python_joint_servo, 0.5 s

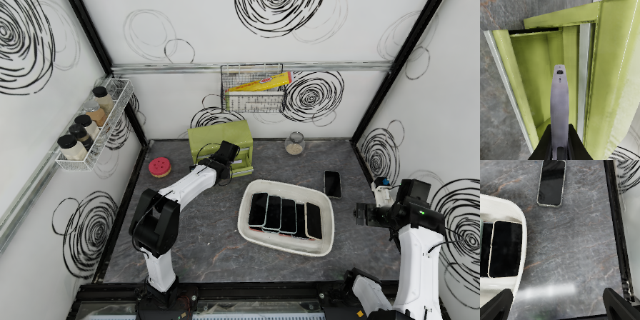R joints -27 52 58 -67 -10 -18, 202 -374 202, 49 -7 -87, -11 -99 1, 93. L joints -28 105 81 -26 -26 -117, 462 139 157, 71 12 -69, 68 9 72, 11. Camera -126 64 887, 64 -1 -77, -2 -100 0
right.servo_j([-0.475, 0.915, 1.009, -1.169, -0.168, -0.320])
right.gripper.move(0.093)
left.servo_j([-0.482, 1.840, 1.419, -0.459, -0.458, -2.050])
left.gripper.move(0.011)

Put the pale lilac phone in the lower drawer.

right.servo_j([-0.551, 0.913, 0.978, -1.162, -0.202, -0.379])
right.gripper.move(0.094)
left.servo_j([-0.473, 1.856, 1.427, -0.517, -0.472, -2.066])
left.gripper.move(0.000)
